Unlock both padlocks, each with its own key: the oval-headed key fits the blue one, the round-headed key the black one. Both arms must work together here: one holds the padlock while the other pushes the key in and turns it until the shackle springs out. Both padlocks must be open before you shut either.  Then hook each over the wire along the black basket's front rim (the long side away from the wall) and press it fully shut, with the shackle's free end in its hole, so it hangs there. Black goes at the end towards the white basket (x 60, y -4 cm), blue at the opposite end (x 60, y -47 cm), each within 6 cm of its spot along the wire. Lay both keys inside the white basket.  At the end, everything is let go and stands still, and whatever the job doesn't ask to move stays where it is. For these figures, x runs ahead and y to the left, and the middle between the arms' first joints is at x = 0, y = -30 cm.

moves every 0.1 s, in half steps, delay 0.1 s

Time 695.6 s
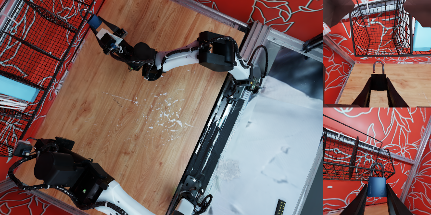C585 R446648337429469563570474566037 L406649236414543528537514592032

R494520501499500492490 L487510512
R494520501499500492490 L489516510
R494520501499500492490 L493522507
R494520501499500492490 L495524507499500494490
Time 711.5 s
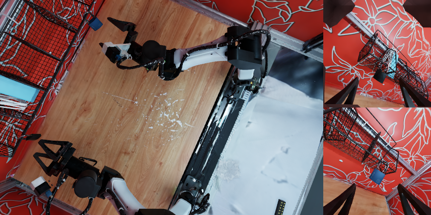C585 R454650330415490551545435562088 L405649233419474552555435553089

R494506501527488448500 L505526505518494443500
R494492503527486450500 L505520505519494445500
R497482505528488454500 L505512505519494447500
R499482504526488454500 L507500505521494449500
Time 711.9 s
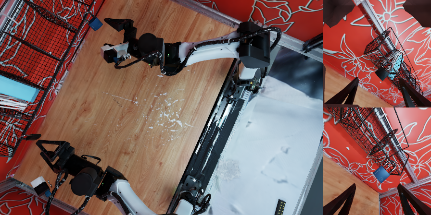C585 R453652330412506546523419554088 L406651233413490547535419547089

R501484504526488452500 L509492505521494451500
R503488506525488450500 L511492507521494451500
R505490507527488450500 L513496506521494451500
R507490507527488450500 L515500506521494449500
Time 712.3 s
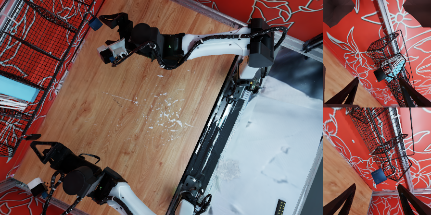C585 R453650331412520543501411545088 L406648234410504544514409538089

R509492507527488450500 L517504506519494449500
R509492507525488450500 L517500506519494449500
R509500507525488448500 L521498505519494449500
R507514509525488446500 L523498503521496449500
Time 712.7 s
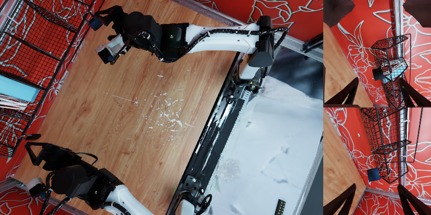C585 R454643331414531541482407532088 L406646234411519542493404527089

R493516511524490452500 L517486506520496457500
R483514510520492457500 L513474506519498463500
R485522508514496468500 L509484507513500474500
R493528507509498477500 L509508509505502481500
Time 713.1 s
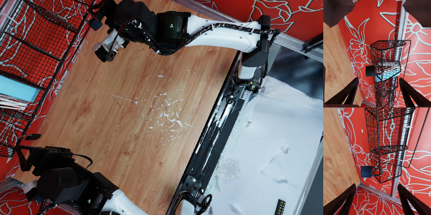C585 R453637332418539541467408521088 L407638234413527541478404515089

R501538508505500481500 L508538511500504482500
R497534506502500486500 L508542511496504484500
R493528507501500490500 L504536512496504486500
R493524507501500492500 L504532512496506488500
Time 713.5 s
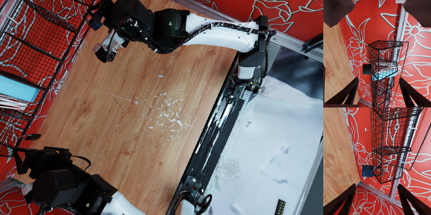C585 R454639332420543541461410518088 L407638234413529541473404512089

R493520507501502494500 L504526512497506492500
R495510507 L503514510497504496500
R497500505 L503502506
R498494502 L503498506
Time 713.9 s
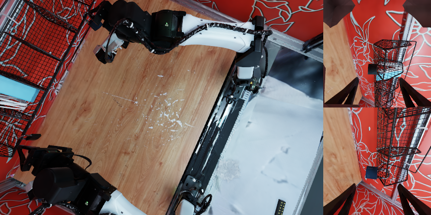C585 R453642332421546541457411518088 L407641235415534541469406514089

R500494502 L501498504
hold
hold
hold
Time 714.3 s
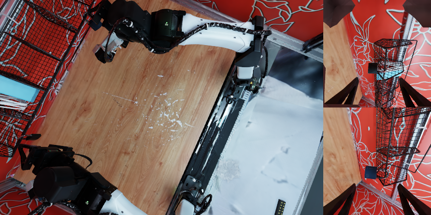C585 R453642332421546541458411518088 L408642235416534542469406514089

hold
hold
L498496498
L500496500
L498496498
L498496500
L498496498
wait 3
R498498500 L498498500
hold
R492500503498500502500 L494500503
R490502503 L491502505
R483504506499500504500 L485504508
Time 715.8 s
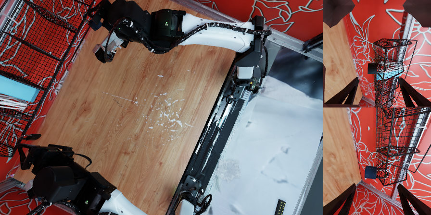C585 R453642332421546541458411518088 L407641236416534542470406515089

R479508507 L481506511
R473512510497500505500 L480506513
R469512510497500505500 L478508513
R469508510495500507500 L478506513
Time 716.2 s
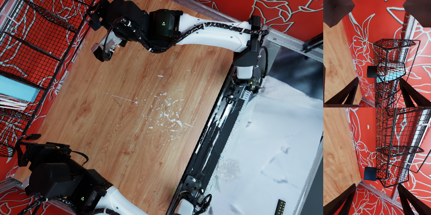C585 R451644334422546542458411519088 L404643237416534542469406515089

R469502508495500509500 L478506515
R469502508495500509500 L476506515
R467502509495500509500 L476506515
R474500504495498509500 L485504510
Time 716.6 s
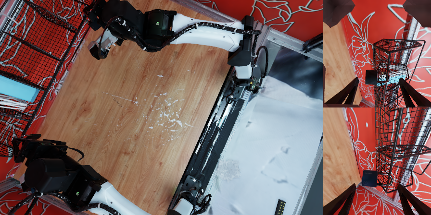C585 R448646337422545543460410519088 L400645240416534542469406515089

R476502503495498507500 L487502510
R478500501495498507500 L487500510
R476502501495498507500 L485500510
R476506501495498507500 L491504507
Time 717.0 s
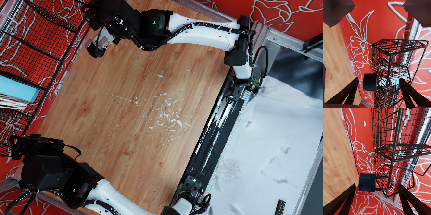C585 R445647338421543544462410520088 L397645241416534542470406515089

R476506503495498505500 L497504505
R476504503495498505500
R480502501495498505500
R486500498495496505500
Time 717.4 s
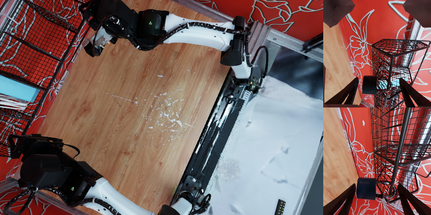C585 R443648340421543544463410521088 L397646241416534542470406515089

R489498495497496505500
R489498493497496505500
R491500493
R491502493
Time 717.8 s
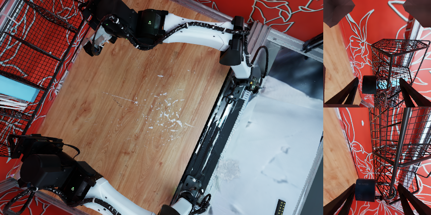C585 R442648340421542544463409521088 L397646242416534542470406515089

R493502495
R494502497
R495502497
hold
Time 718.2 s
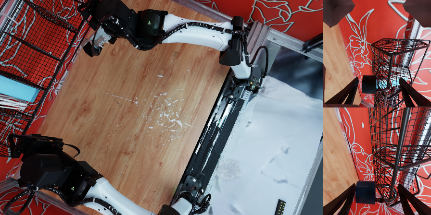C585 R441649339420542542464409522088 L397646242416534542470406515089

R500494500
R500494500
R500494500
hold
